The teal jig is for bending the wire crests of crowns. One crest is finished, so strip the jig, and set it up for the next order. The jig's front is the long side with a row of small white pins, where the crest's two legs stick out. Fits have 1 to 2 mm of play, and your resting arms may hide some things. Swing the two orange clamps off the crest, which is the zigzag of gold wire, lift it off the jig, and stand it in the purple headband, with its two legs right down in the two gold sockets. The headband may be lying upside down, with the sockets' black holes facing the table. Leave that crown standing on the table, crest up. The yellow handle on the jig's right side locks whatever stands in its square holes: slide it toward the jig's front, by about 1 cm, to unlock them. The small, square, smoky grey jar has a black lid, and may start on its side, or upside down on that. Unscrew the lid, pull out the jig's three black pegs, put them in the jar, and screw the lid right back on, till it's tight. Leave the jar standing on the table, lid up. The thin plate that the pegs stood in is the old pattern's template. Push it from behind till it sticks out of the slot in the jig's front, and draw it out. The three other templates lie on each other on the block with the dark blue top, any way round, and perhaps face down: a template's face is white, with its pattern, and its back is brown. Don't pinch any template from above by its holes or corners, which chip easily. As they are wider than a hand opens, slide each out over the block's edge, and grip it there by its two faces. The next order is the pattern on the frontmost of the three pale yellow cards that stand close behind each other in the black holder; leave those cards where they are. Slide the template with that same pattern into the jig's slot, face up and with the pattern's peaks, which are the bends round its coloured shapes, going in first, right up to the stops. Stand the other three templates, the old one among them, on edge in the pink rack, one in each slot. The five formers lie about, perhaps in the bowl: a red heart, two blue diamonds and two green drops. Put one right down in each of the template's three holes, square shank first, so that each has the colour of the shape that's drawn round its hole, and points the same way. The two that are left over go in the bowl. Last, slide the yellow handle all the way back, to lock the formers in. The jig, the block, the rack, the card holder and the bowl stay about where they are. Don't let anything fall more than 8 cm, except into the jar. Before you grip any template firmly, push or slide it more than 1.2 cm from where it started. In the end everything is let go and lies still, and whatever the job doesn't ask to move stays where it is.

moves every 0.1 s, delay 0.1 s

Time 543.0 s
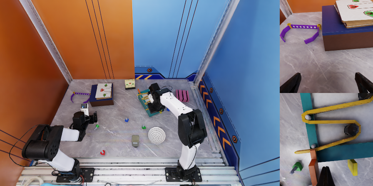C549 R525692382492598521593499536000 L411702386491546589600508506092

R487500495
R487500496
R484500496
R481500496499497502500
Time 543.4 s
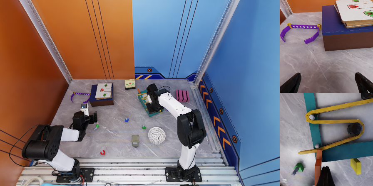C549 R525692381495597522594497534000 L411702386491546589600508506092

R479499495499496503500
R479499496499495503500
R480498497499496504500
R482497498499496504500
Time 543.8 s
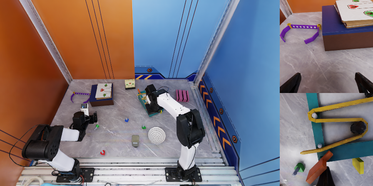C549 R523693380496598520593496535000 L411702386491546589600508506092

R485496500500497504500
R487494501501498504500
R488494501501498504500
R489494502501498504500
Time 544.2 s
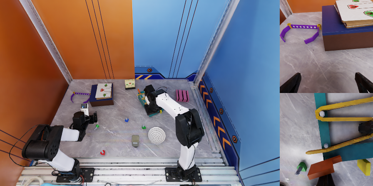C549 R521693380495598520593498537000 L411702386491546589600508506092

R494496502501499503500
R498498502
R500499502
R500499502
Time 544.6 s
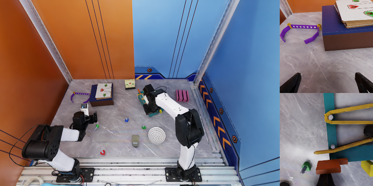C549 R519692380492598520593500538000 L411702386491546589600508506092

R500499502
R500499502
R500499502
R500499502
R500499502
R500499502
hold
R500499502
R504490491498499498500
R509480479494498497500
R508466486498495497500
R508456492502492498500
R503454505507486498500
R499457514510482497500
